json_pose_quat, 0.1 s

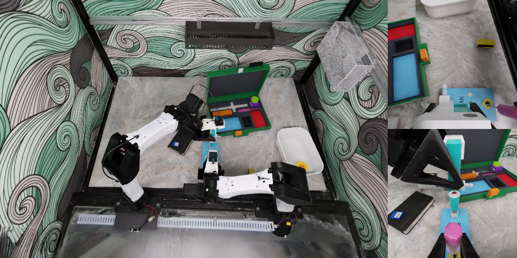R 175 -7 141, 95 -4 -31, -5 -100 -2, 17. L 272 -15 169, -2 -71 -71, -100 6 -3, 39. Camera -159 45 956, 50 3 -86, 3 -100 -1
{"right": {"position": [0.175, -0.007, 0.141], "rotation": [0.006, 0.810, -0.024, 0.586], "gripper": 0.017}, "left": {"position": [0.272, -0.015, 0.169], "rotation": [0.268, 0.630, -0.675, 0.274], "gripper": 0.039}}

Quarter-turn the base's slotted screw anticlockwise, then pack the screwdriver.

{"right": {"position": [0.178, -0.009, 0.137], "rotation": [0.016, 0.816, -0.022, 0.578], "gripper": 0.002}, "left": {"gripper": 0.026}}
